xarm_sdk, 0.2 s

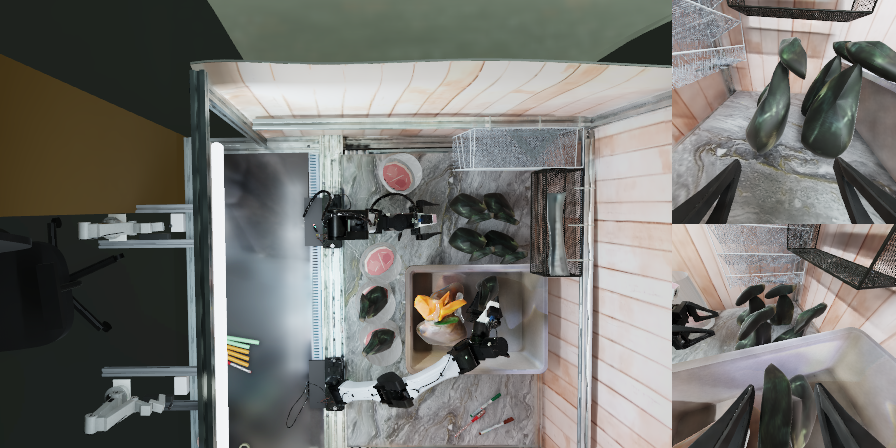R 520 46 207, 27 87 -41, 96 -28 3, 59. L 372 310 105, 98 4 -20, 5 -100 4, 95. Camera 44 358 2020, -1 -3 -100, 100 -2 -1
right.set_servo_cartesian([519.7, 46.3, 207.2, 175.6, -65.9, 77.5])
right.set_gripper_position(530)
left.set_servo_cartesian([371.7, 310.3, 105.0, 167.5, -78.2, 15.3])
left.set_gripper_position(850)

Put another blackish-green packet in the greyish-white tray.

right.set_servo_cartesian([518.9, 45.6, 188.9, 180.7, -64.0, 72.8])
right.set_gripper_position(535)
left.set_servo_cartesian([371.7, 310.3, 105.2, 167.4, -78.2, 15.3])
